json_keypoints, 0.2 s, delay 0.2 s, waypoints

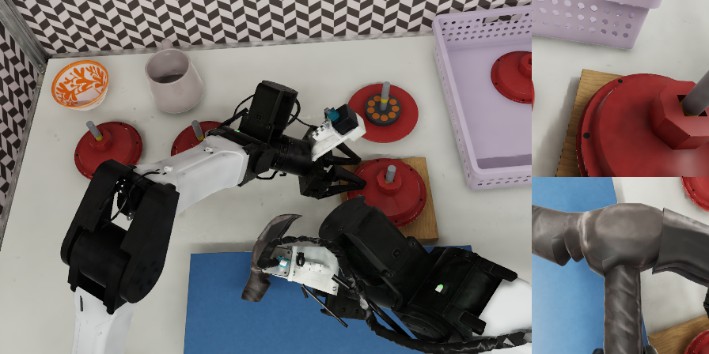R 221 4 167, 35 52 -78, 93 -15 33, 19. L 417 -54 64, 0 -88 -47, -97 -12 22, 51. Camera -3 -6 847, 46 11 -88, 6 -99 -10
{"right": {"points": [178.7, -57.7, 260.6, 203.1, 7.2, 160.7, 239.5, 1.5, 173.5]}, "left": {"points": [416.3, 52.3, 120.0, 382.3, -57.9, 71.4, 450.8, -49.3, 55.7]}}

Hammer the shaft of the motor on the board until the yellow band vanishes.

{"right": {"points": [181.8, -46.9, 242.0, 187.8, 21.9, 143.4, 207.6, 20.5, 145.6]}, "left": {"points": [414.0, 52.2, 112.2, 380.2, -55.9, 59.1, 448.5, -45.7, 42.4]}}
